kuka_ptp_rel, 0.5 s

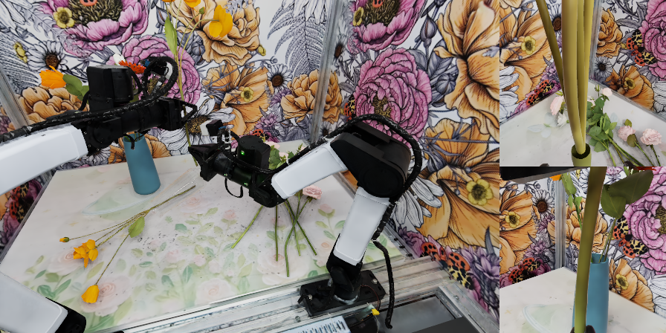R joints 43 87 39 56 -2 -2, 329 7 275, 70 70 13, 70 -71 3, 4. L joints -34 80 76 -7 16 -2, 346 9 385, 62 -76 -18, -76 -64 8, 44. Camera -284 7 633, 80 -20 -57, -25 -97 0

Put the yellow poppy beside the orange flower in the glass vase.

R: PTP_REL {A1 0.00, A2 0.00, A3 0.11, A4 0.09, A5 0.00, A6 0.00}
R: GRIP(0.0)
L: PTP_REL {A1 -0.07, A2 -0.20, A3 -0.65, A4 0.94, A5 -0.06, A6 0.00}
L: GRIP(0.0)
